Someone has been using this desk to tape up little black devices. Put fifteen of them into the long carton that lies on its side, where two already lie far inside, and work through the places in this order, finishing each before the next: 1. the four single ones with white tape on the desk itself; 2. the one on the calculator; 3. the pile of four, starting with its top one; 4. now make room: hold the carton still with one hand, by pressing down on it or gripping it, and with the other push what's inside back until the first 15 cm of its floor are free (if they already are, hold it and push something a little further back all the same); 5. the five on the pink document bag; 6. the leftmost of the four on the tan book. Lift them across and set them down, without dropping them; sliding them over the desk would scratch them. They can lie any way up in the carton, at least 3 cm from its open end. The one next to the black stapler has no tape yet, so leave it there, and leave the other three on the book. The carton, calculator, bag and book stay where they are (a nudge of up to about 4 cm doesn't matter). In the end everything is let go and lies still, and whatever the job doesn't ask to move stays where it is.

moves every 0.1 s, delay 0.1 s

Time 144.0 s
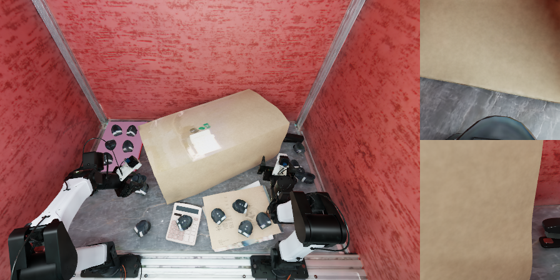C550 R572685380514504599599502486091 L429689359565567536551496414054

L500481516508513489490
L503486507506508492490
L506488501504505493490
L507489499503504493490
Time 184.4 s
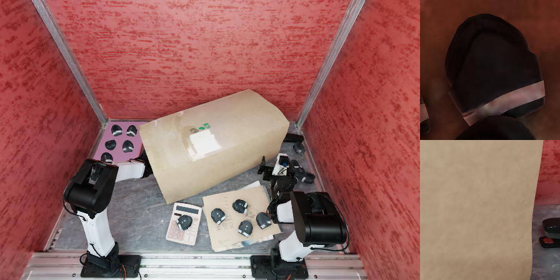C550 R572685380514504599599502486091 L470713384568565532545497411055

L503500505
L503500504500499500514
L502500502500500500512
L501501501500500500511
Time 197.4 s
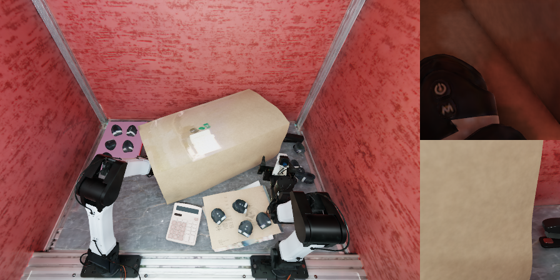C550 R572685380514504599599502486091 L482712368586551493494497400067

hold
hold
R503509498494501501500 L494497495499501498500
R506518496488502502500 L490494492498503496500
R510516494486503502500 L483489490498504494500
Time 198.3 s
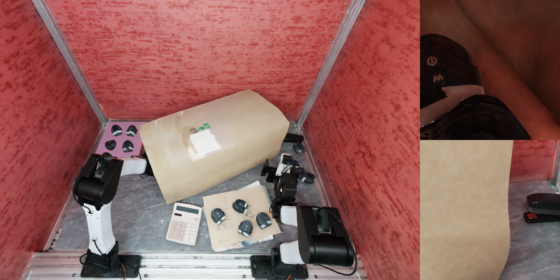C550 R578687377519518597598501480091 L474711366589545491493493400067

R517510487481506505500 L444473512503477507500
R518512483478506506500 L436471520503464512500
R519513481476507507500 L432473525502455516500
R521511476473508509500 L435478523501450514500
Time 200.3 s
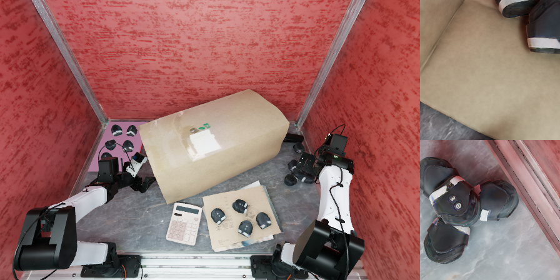C550 R605674358530585543583499444091 L434700371552559561577497437089

hold
hold
hold
hold
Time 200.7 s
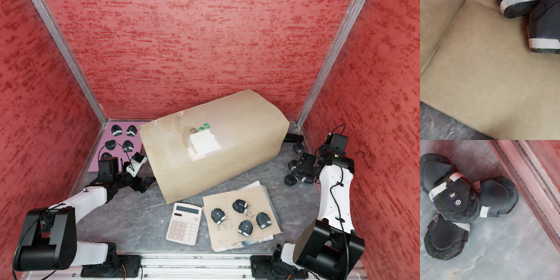C550 R605674358530586542583499444091 L434700371552559562578497437089

hold
R498500511503490499500
R496501521505481499500
R497509534508467497500
R498517542511457495500
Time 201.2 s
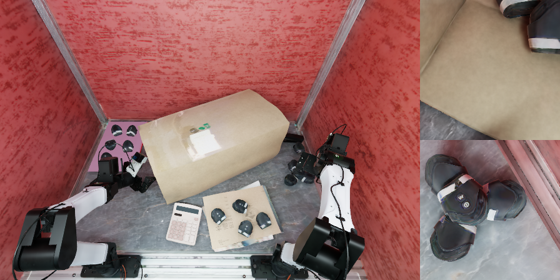C550 R605675361523585548589501454091 L434700371552559561578497437089

R501530546513452492500
R501540546515450491500
R502547544515456491500
R504549543515463491500
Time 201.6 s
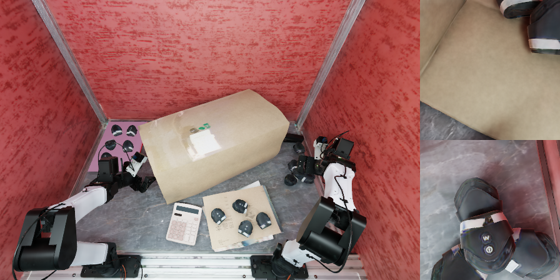C550 R607689372503580560600502493091 L434700371552559561578497437089

R503548535511478494500
R503548527506491497500
R498537519504496498500
R495529515503497499500
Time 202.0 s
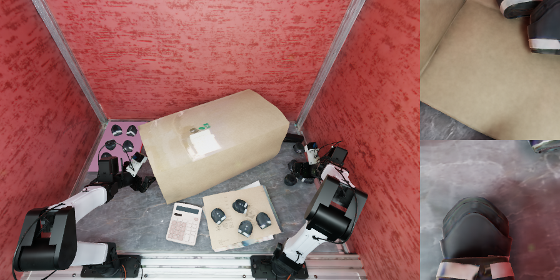C550 R610705380495578563600501507091 L434700371552559561578497437089

R490523509501496500500
R488522505499496501500
R488518500498497501500
R489513499498497501500
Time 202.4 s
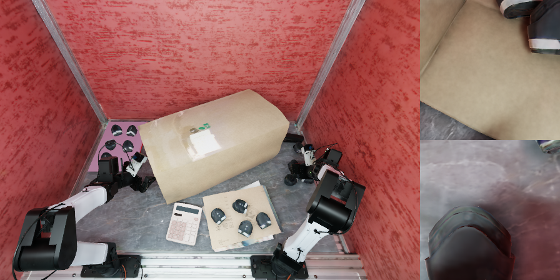C550 R609711382494578563600500509091 L434700371552559561577497437089

R491509498
R492508498
R492508498
R492508498
R493507498
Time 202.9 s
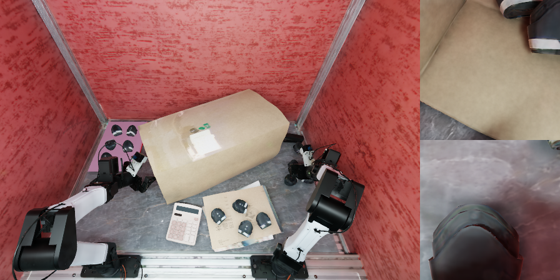C550 R607712382493578562600501510091 L434700371552559561577497437089

R495505499
R498503500
hold
hold
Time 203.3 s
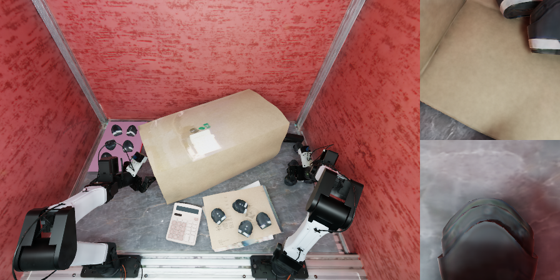C550 R607713382493578562599501510091 L434700371552559561577497437089

hold
hold
R499500500500500500460
R499500500500500500460
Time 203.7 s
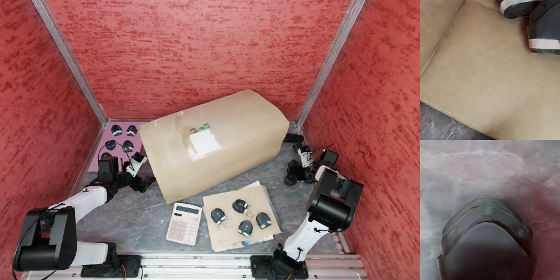C550 R607713382493578562599501510072 L434700371552559561577497437089

R500500499500500500460
R500499500500500500460
R500499500500500500460
R500499500500500500460
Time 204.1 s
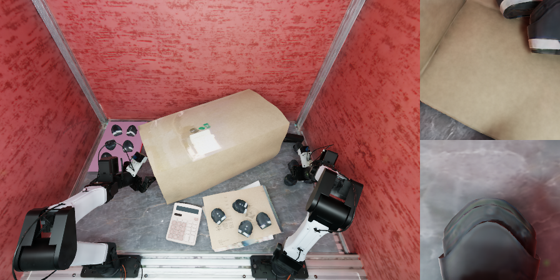C550 R606713382493578562599501511054 L434700371552559561577497437089

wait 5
R500492500502500499490
R500485500504500498490
R498474494504502497490
R496462487505504495490
R479457479504503494490
R463460473501503494490
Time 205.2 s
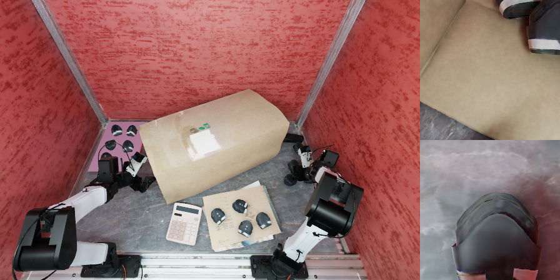C550 R604706379496576564599497510054 L434700371552559561577497437089

R442472467498499495490
R431482462496496496490
R428490460496493496490
R428492461496491495490
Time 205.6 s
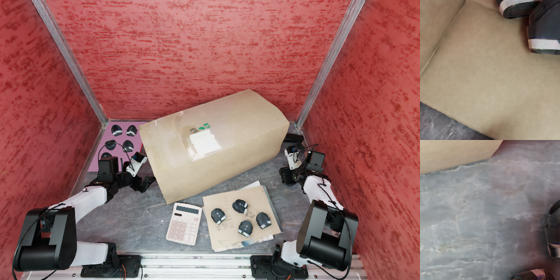C550 R576697368491577563597491524054 L434700371552559561577497437089

R429493463498488495490
R430494464499487495490
R431495465500485495490
R431495467501483495490
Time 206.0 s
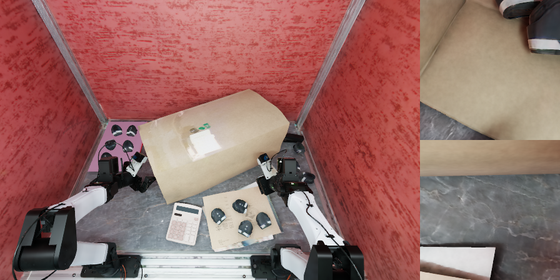C550 R551696358481578560589488544054 L434700371552559561577497437089

R431494469502482496490
R430493470503482497490
R429492471503483498490
R427489473504484499490
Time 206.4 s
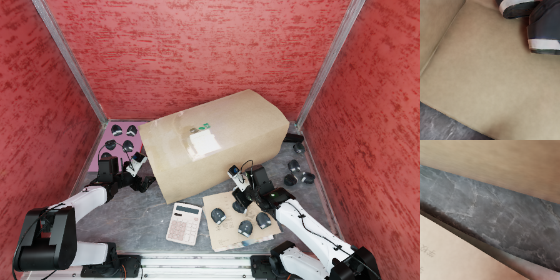C550 R521696343465579550567484573054 L434700371552559561577497437089

R425488476503488501490
R422484478502491503490
R418483480501496505490
R415484482500500507490
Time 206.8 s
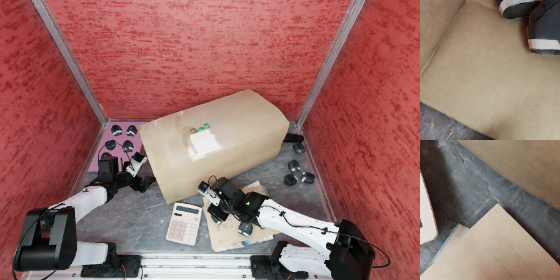C550 R498696332459582540551485585054 L434700371552559561577497437089

R413486483500505510490
R412488483499508512490
R410493485497512514490
R407496486496514517490
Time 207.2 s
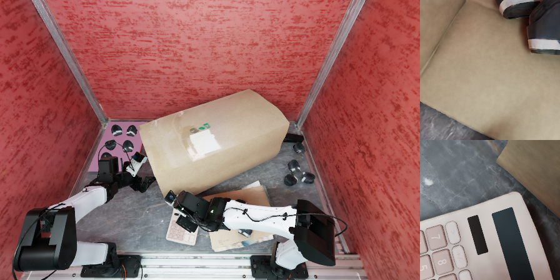C550 R470698322454582534549491587054 L434700371552559561577497437089

R417507491496513517490
R428515494497511516490
R452521502499508511490
R467523507502505508490
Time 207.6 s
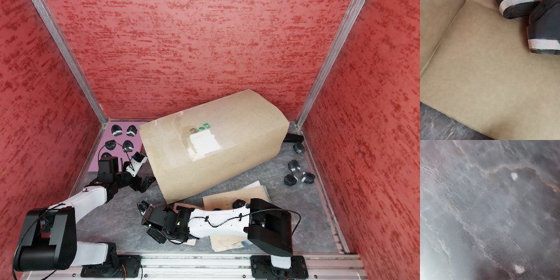C550 R447709316450581532554500584054 L434700371552559561577497437089

R481517510503504507490
R486512510503504506490
R493512509503504504490
R499515509502504501490
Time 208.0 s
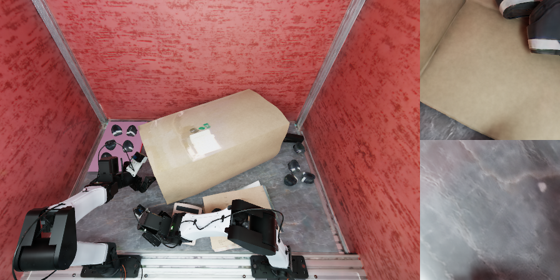C550 R444715317448579532554501584054 L434700371552559561577497437089

R501512508502504500490
R500506508502504501490
R498500509502504502490
R498498509502504502490
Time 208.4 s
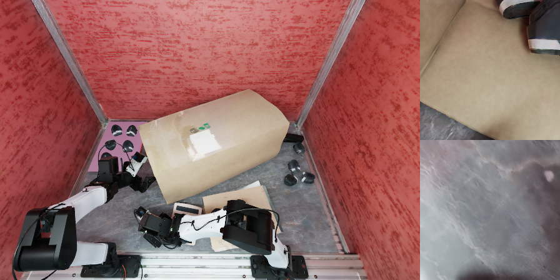C550 R445718316450580532554500584054 L434700371552559561577497437089

R499498508502504502490
R499498508502504502490
R499499508502504502522
R499500506502503501522
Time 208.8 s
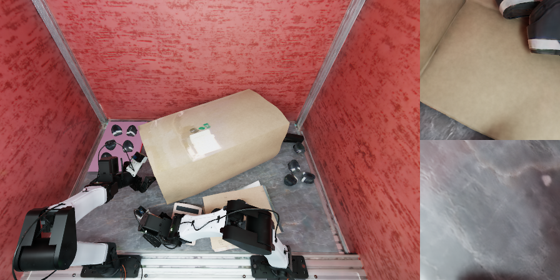C550 R444717317449579534555500583055 L434700371552559561577497437089

R500500504501502501520
R501501502
hold
R501501500
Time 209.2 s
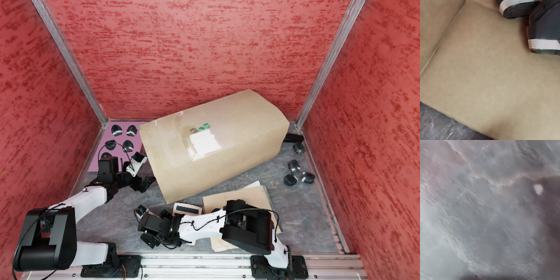C550 R444717318449578535557500582074 L434700371552559561577497437089

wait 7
R508498498500501497500
R516496496499502494500
R524479492499502493500
R528460489500502495500
R537442493501502498516 L502505487497504502500
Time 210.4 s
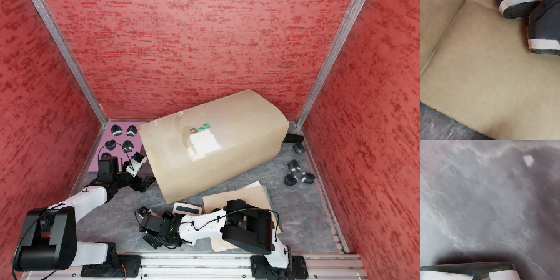C550 R450717317456583535558497581074 L434700371552559561577497437089

R544434495502502500516 L503509474493509505500
R561446504503504500508 L502507462492513507500
R574460514503507498500 L501504455491515508500
R585476523503510497500 L498500457493513508500
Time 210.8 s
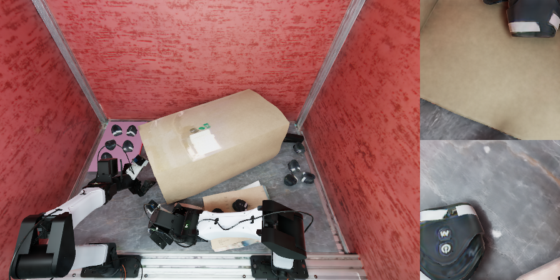C550 R465700317455581538561497579090 L435699364554564555571499430089

R586482530503513498500 L498498461494512508500
R585487531504515500500 L498500466494510506500
R583490530505516501500 L498502471493509505500
R581492531507519503500 L499503474493508504500
